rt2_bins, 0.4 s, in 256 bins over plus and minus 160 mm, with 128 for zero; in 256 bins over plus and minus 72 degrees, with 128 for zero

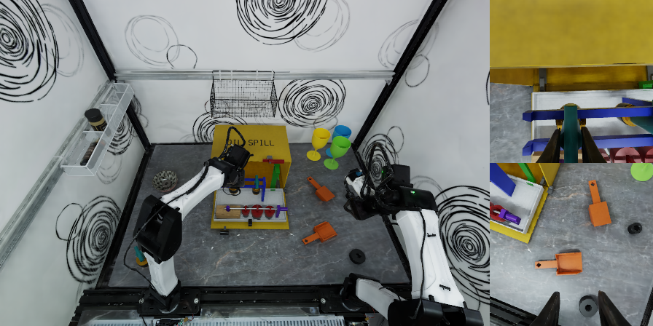R 244 -313 231, 43 17 -89, 35 -94 0, 39. L 402 98 162, 49 -4 -87, -4 -100 2, 20. Camera -119 63 901, 64 -2 -77, -1 -100 1

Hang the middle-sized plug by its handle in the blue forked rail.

0 128 128 128 128 128 128 143 128 120 128 128 128 128 236
